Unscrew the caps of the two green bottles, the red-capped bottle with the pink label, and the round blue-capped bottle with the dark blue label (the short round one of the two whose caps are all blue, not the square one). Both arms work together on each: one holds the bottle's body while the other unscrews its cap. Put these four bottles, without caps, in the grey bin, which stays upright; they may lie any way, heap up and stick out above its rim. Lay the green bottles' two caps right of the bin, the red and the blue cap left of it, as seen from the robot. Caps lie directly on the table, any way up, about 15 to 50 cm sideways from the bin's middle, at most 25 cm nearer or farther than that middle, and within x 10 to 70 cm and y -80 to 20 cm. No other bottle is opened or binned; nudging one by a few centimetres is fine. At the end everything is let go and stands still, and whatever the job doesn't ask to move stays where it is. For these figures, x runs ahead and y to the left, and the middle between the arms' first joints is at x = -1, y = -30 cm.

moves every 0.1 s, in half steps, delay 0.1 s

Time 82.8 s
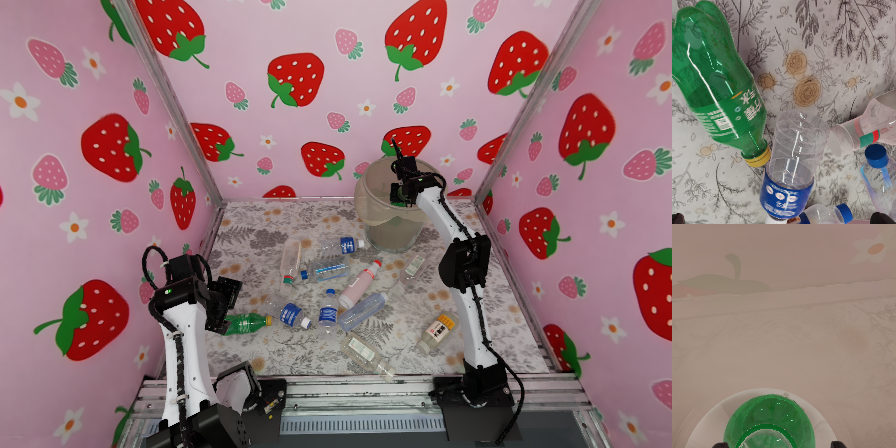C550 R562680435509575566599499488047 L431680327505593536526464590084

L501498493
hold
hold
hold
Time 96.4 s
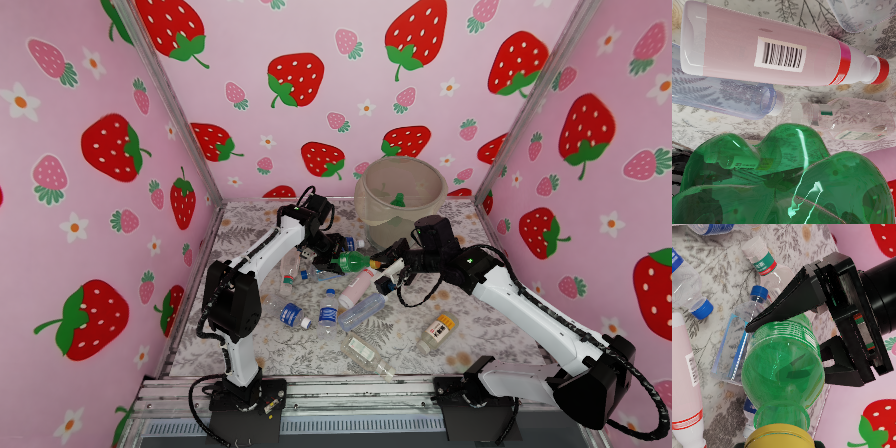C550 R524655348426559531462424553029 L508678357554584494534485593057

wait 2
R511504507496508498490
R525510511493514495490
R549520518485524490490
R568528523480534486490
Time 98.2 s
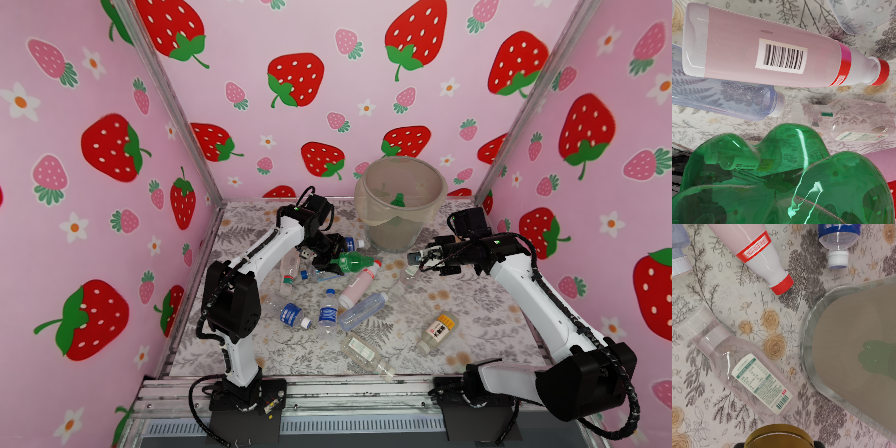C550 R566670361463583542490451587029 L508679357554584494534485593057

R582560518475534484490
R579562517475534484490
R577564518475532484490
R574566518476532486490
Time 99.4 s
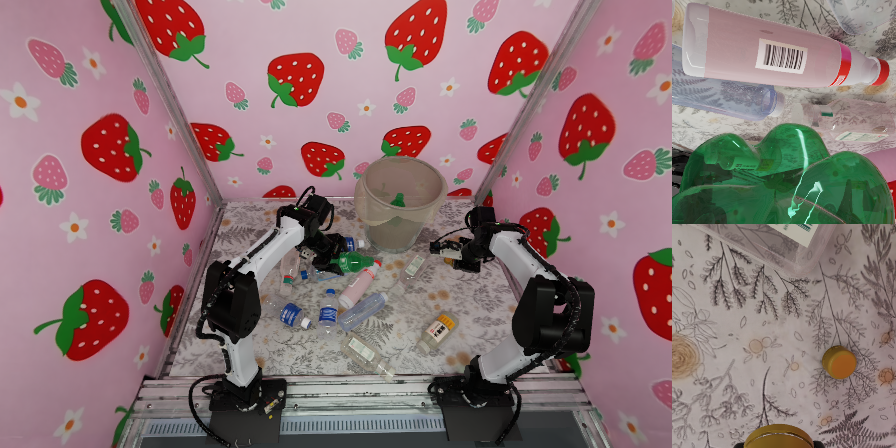C550 R600696371494597525524477594029 L508679357554584494533485593057

R545582518490516490490
R533576514491512492490
R524570505492510493490
R516558496490508494490
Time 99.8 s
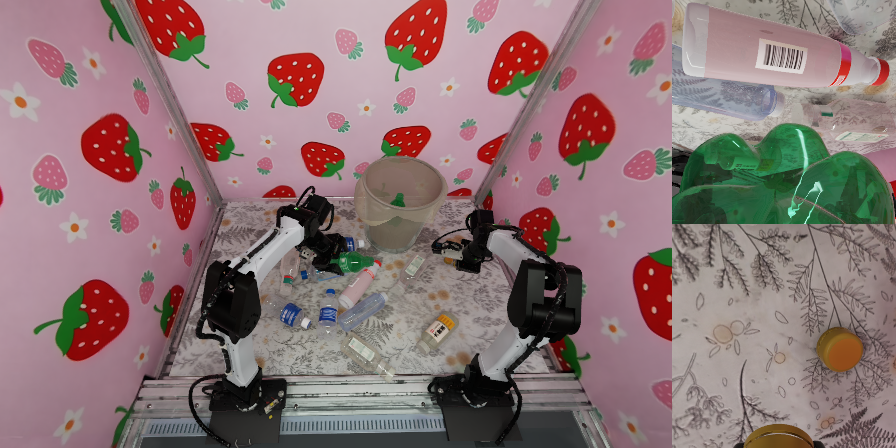C550 R606705375499597523530479593029 L508679357554584494534485593057

R511558487491506496490
R506556483489506497490
R504560479487504498490
R504558479487504498490
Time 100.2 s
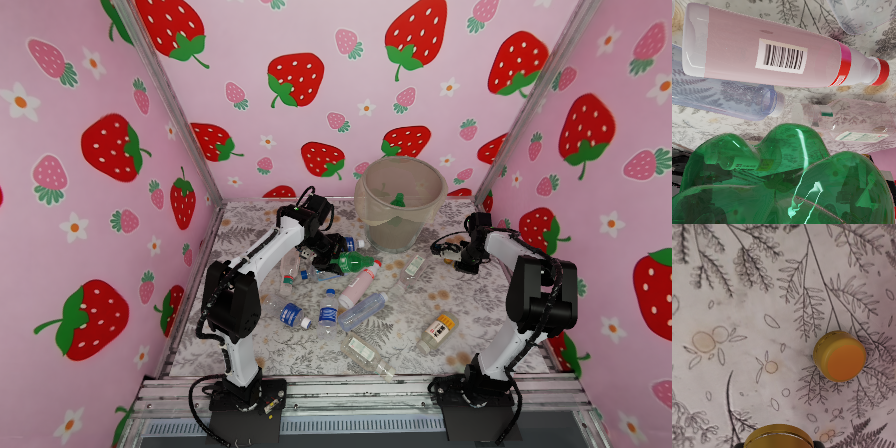C550 R607709376500597523531478592029 L508679357554584494533485593057

R504554479487504498490
R506552478489504497490
R506552478487504498490
R505552476486504496490
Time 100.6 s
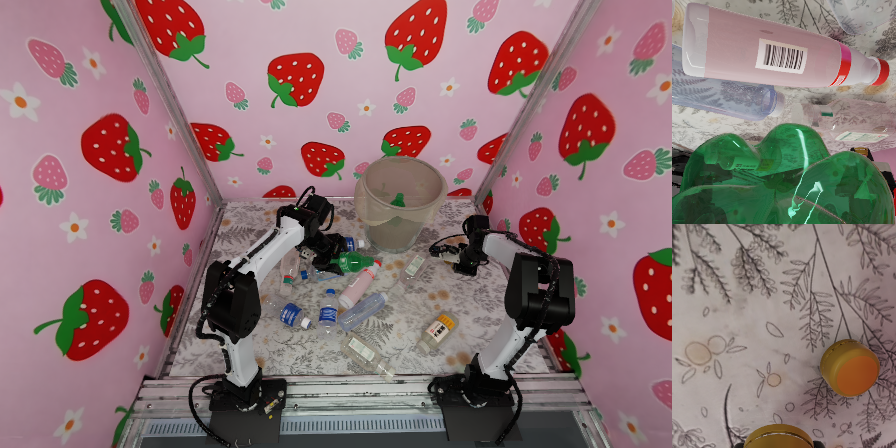C550 R608713376500597523531478592029 L508679357554584494533485593057

R503546477486504496523
R502540476487504498523
R502536476487504498518
R501536474487504498500
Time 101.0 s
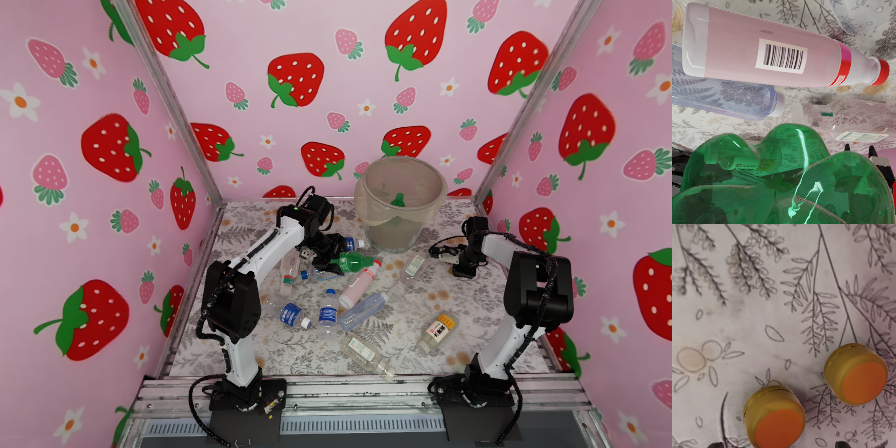C550 R608714377500597523532478592051 L508679357554584494534485593057

R503536473487504498500
R502536471487504498500
R502530476487502498500
R502516487492502498500
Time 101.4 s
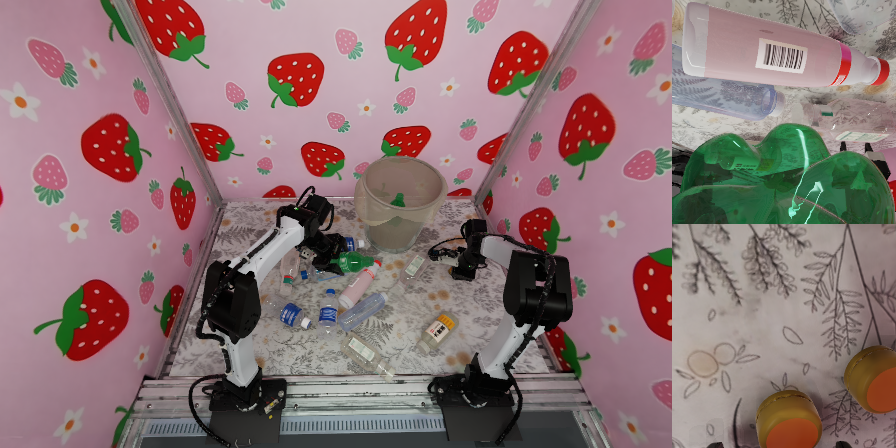C550 R608718374501598519533482593052 L508679357554584494534485593057

R502504495
R500502496
hold
hold
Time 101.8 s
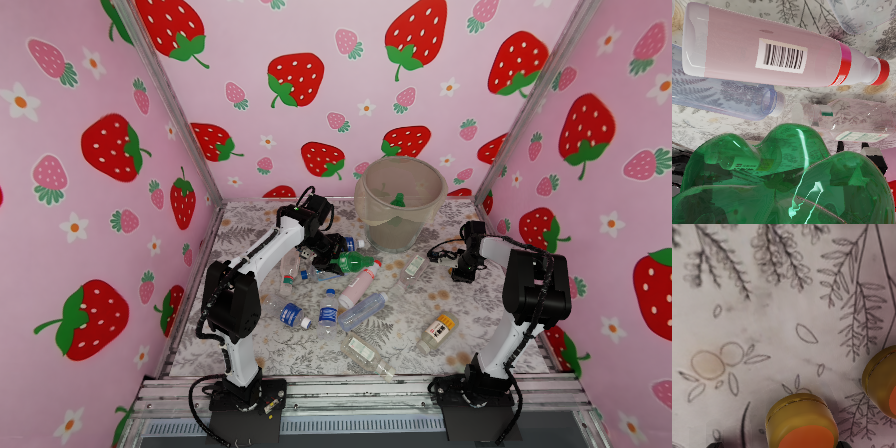C550 R609719374502598518533482593052 L508679357554584494534485593057

R497454483492500502500
R494406469489500504500
R468366472498500517500
R444342481516500528500
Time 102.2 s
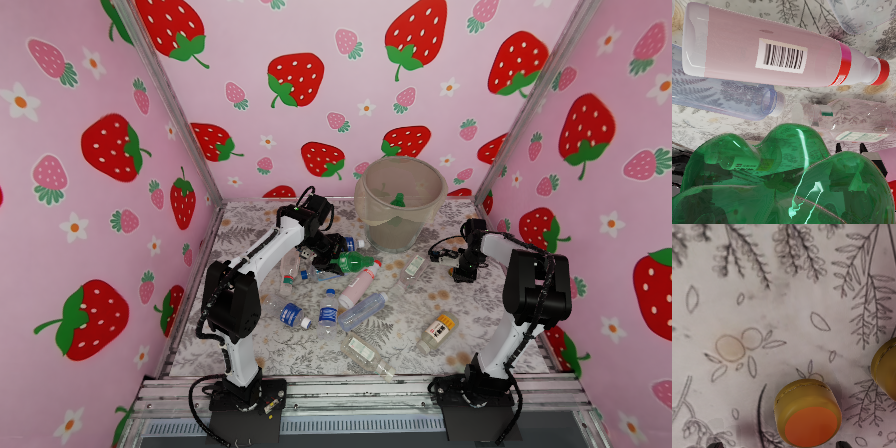C550 R608714371501599513534487593052 L508679357554584494534485593057

R420354476524502539500
R407376470524504546500
R392392464522502552500
R383400460520502555500
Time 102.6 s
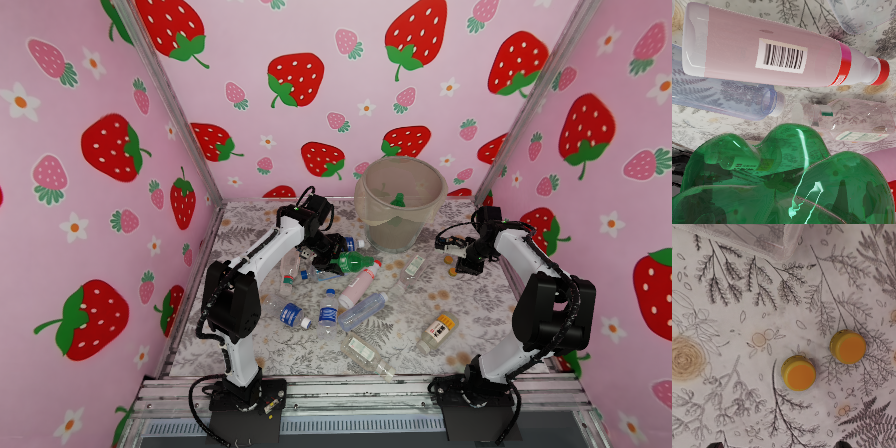C550 R600693369488596524538482591052 L508679357554584494534485593057

R378400459520502560500
R376398460521500562500
R375394463521500562500
R375392465522498563500
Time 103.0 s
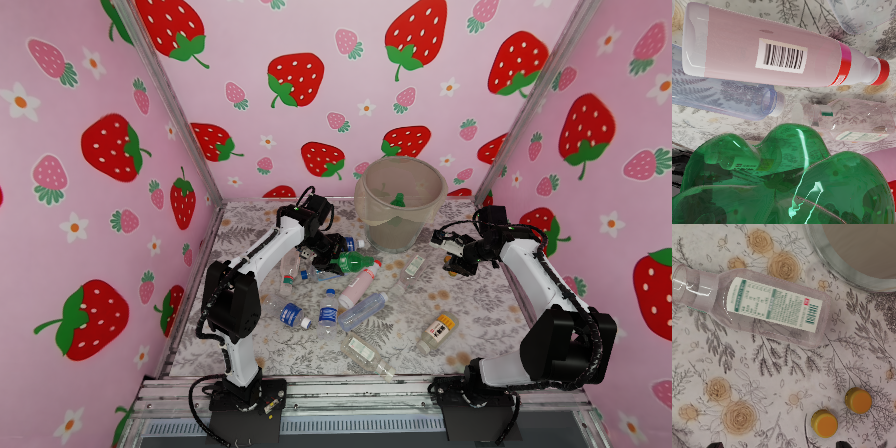C550 R583679363465587534544483588052 L508679357554584494534485593057

R376390471522496563500
R380388478523496565500
R383390484525496564500
R388394485525494564500
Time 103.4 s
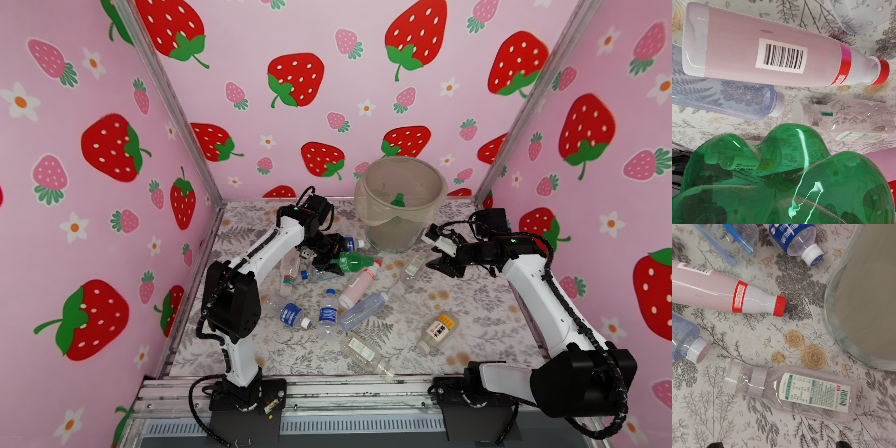C550 R566666358444572541548488587052 L508679357554584494534485593057

R396404483527494563500
R403412483528494562500
R412426479529492564500
R416430478532492565500
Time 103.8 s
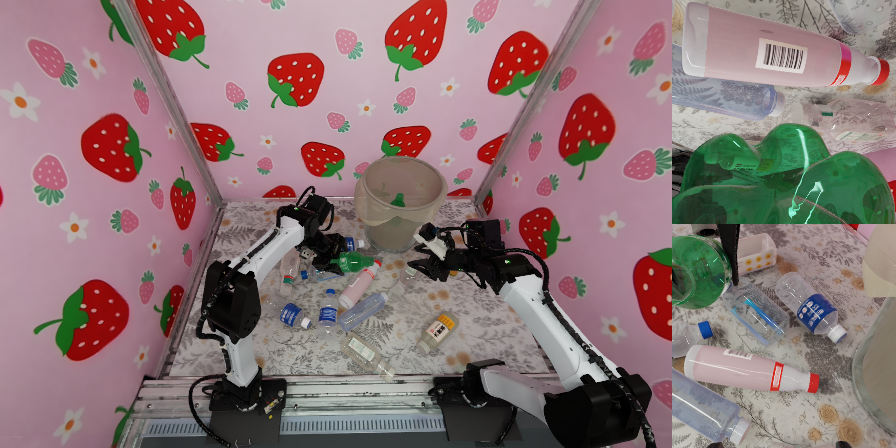C550 R551659354427552544549496587052 L508679357554584494534485593057

R427438477535490565500
R432440474537490566500
R439444473538488568500
R442446471540486567500
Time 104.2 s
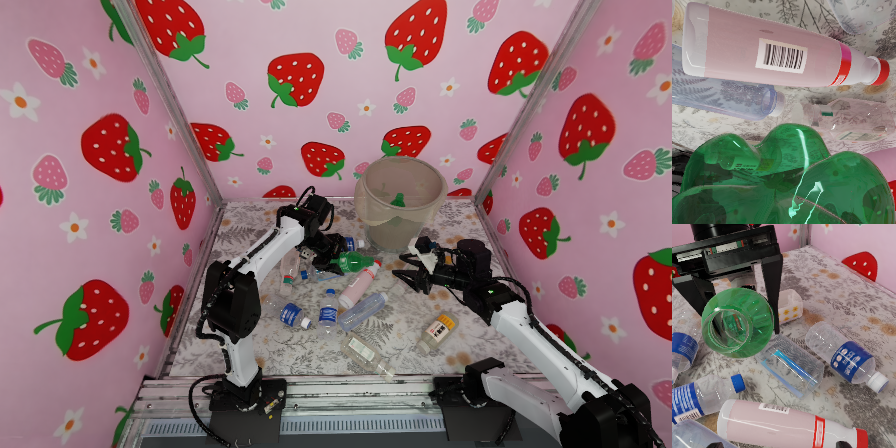C550 R540662349416530545548504588052 L508679357554584494534485593057

R439436486540488558500
R437428499537490546500
R443420509535494538500
R467424507533500530500
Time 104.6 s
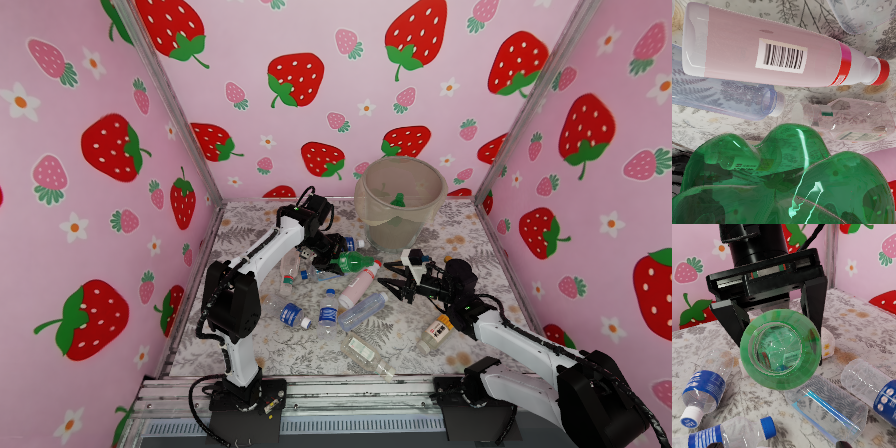C550 R528665347408508539540509591052 L508679357554584494534485593057

R477434508529502523500
R480442509523504517500
R477454508519502512500
R480454509518502511500
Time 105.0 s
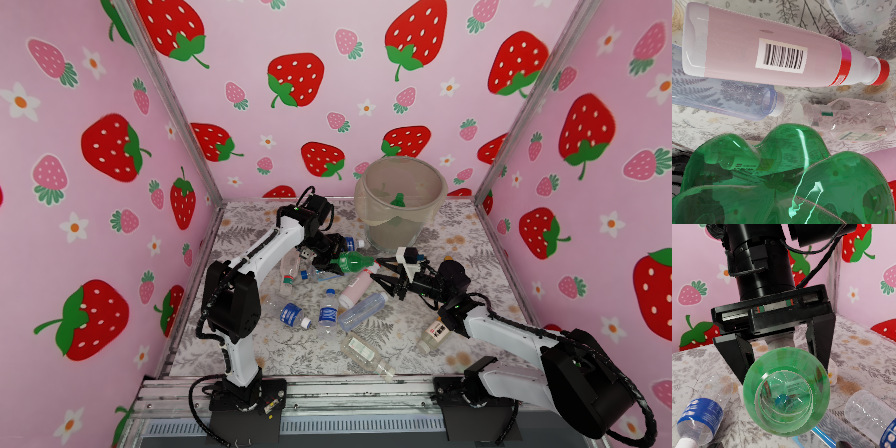C550 R525663348408503540540508591052 L508679357554584494534485593057

R481446511520502511500
R481444511521502513500
R480446509520502511500
R480448509520502511500
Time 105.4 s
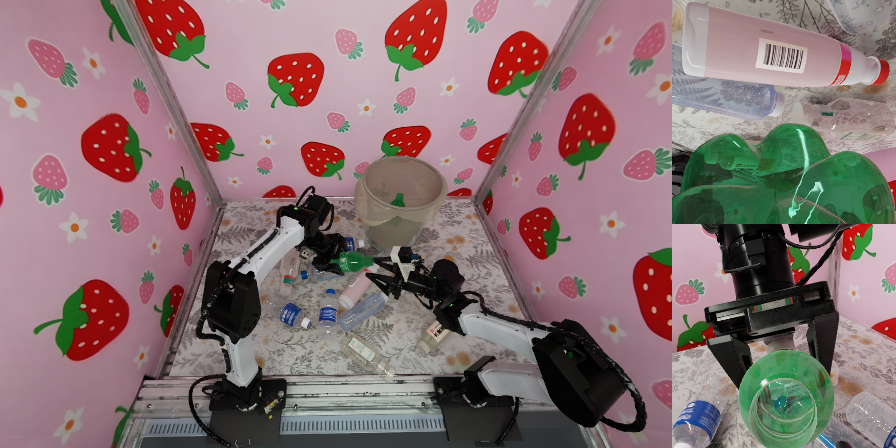C550 R522664350409503541541508591052 L508678357554584494534485593057

R485444506520502511500
R491444505520502511500
R495444503519502512500
R495446503519500512500
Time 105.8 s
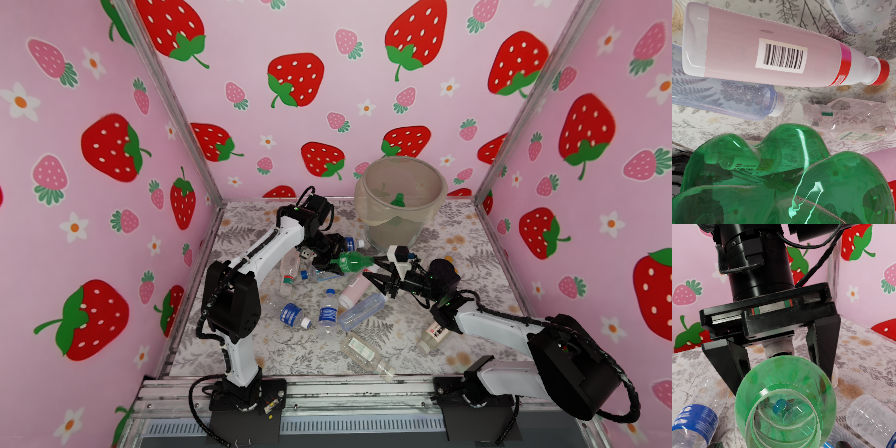C550 R520664350409503541541507591052 L508678357554584494534485593057

R494446501519500512500
R496448500518500511500
R496454500517500509500
R499466498511500507500
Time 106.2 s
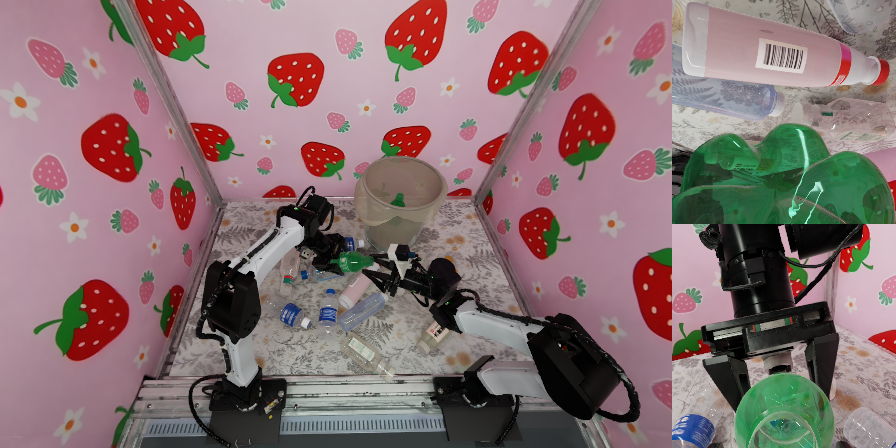C550 R520660351409499541541505591052 L508678357554584494534485593057

R501478497507500505500
R501488497
R501494497
hold
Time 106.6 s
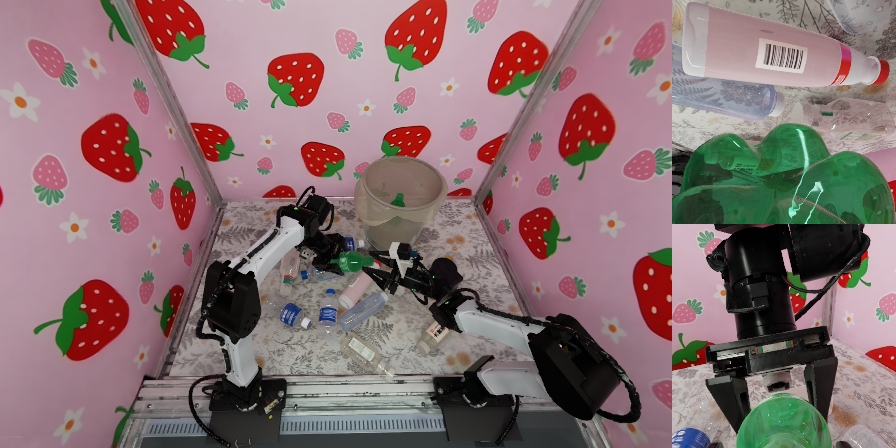C550 R519657351409495541541502591052 L508678357554584494534485593057

hold
hold
hold
hold
R500504500499500498460
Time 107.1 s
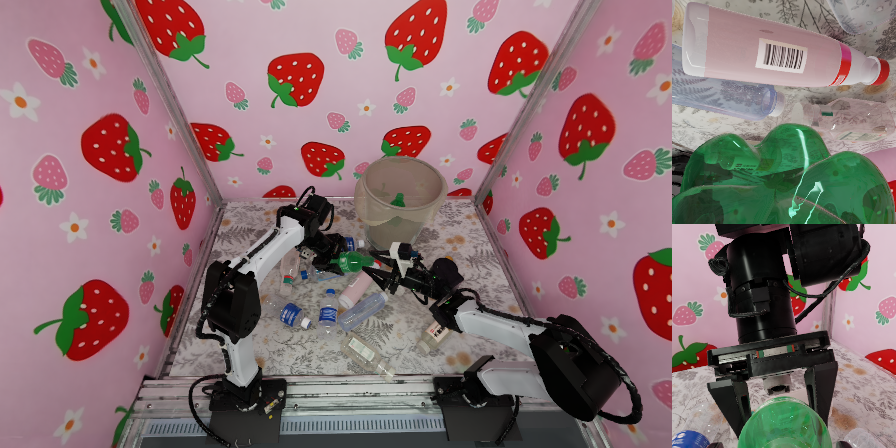C550 R520656351409494541541502591052 L508678357554584494534485593057

R500504500499500498460
R500504500499500498467
R499504498499498498476
R498504497499498498476
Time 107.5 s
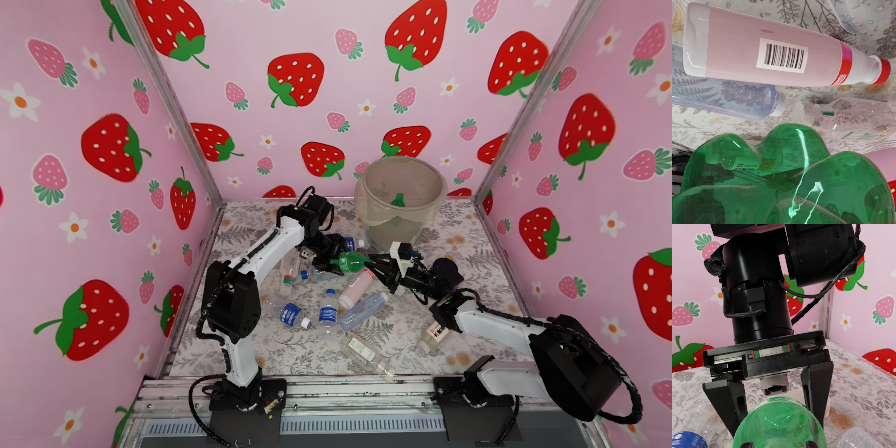C550 R520656351410494542542502591024 L508679357554584494534484593057

R499502498499498498476
L501500502498498501521
L501500502498498501521
L499500503500498500514
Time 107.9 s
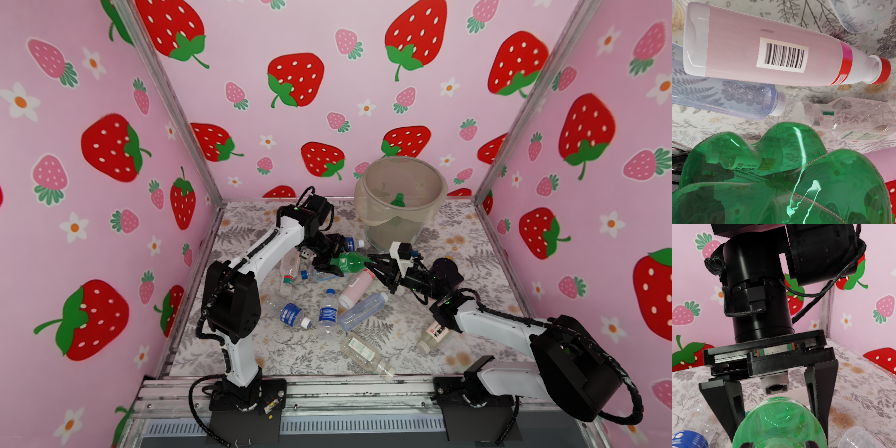C550 R520657351409495542542502591024 L508678357554584494534485593077

hold
hold
hold
R518482495 L481476504500500500507
R534468487 L464452505500500500507
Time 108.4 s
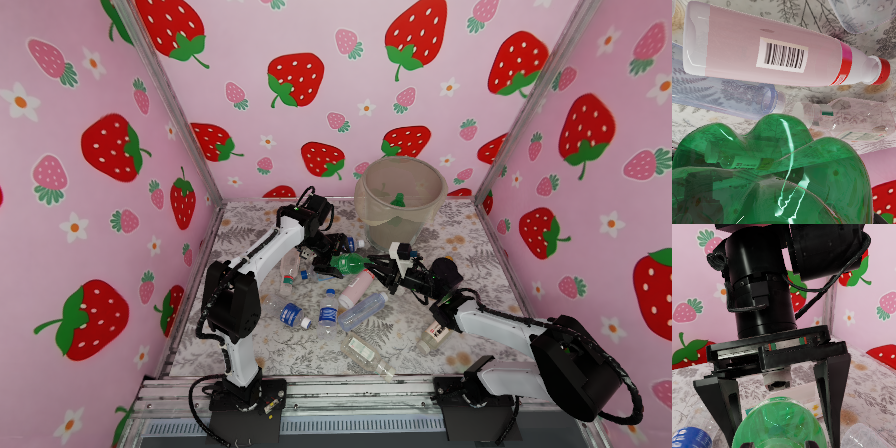C550 R520657351409495541541503591024 L508678357554584494533485593079

R542462485 L457438506
R550460488500506496490 L463446496505510502500
R553466488492506491490 L472460484507518505500
R554466490490508487490 L478470478508522507500
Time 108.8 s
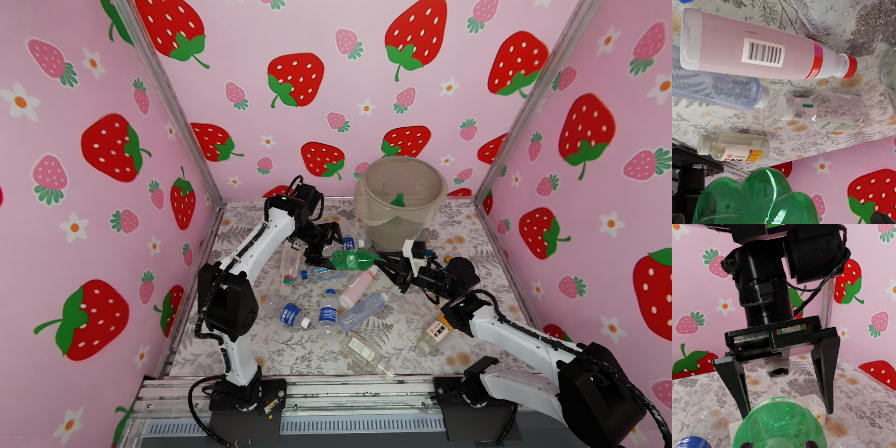C550 R526648348410492542542499591024 L503670361555584498532481593084

R550460504489512485490 L487482482514524508500
R542466518483514482490 L492494486517524509500
R541470527480516481490 L498504488519524510500
R533490525481512483490 L499502489517520509500
